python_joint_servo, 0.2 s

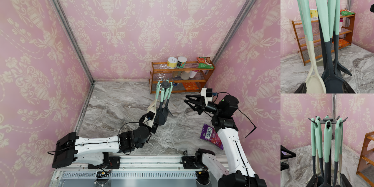R joints -12 51 45 5 -74 -2, 258 -194 350, 47 88 -1, 88 -47 -1, 32. L joints -76 69 40 20 -48 -4, 203 -9 269, 87 -48 -9, -48 -88 -4, 51. Camera -125 67 877, 63 0 -78, 0 -100 -1
right.servo_j([-0.204, 0.898, 0.788, 0.092, -1.287, -0.036])
right.gripper.move(0.032)
left.servo_j([-1.326, 1.198, 0.693, 0.349, -0.835, -0.062])
left.gripper.move(0.051)

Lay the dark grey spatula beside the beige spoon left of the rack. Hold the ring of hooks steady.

right.servo_j([-0.203, 0.897, 0.802, 0.073, -1.295, -0.039])
left.servo_j([-1.330, 1.195, 0.714, 0.364, -0.831, -0.058])
left.gripper.move(0.050)
